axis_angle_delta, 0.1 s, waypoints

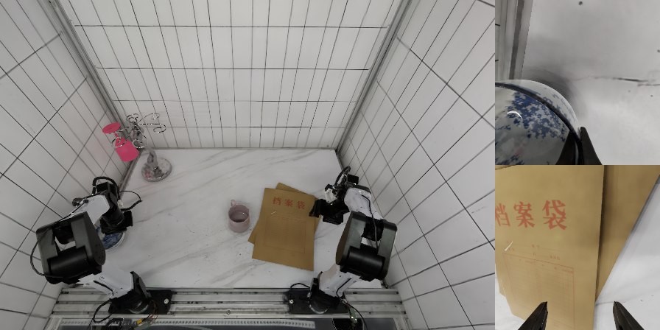R 288 -350 81, 18 31 -93, -18 -92 -34, 60. L 244 442 49, 2 17 -99, 38 -91 -15, 5. Camera -126 -59 899, 64 0 -77, 0 -100 0

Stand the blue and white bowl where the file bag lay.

right position: -0.1 0.0 0.0; rotation: -0.64 -0.15 -0.75 0.2; gripper: 6.0
left position: -0.5 -0.5 2.5; rotation: -0.60 0.56 -0.57 1.0; gripper: 0.0
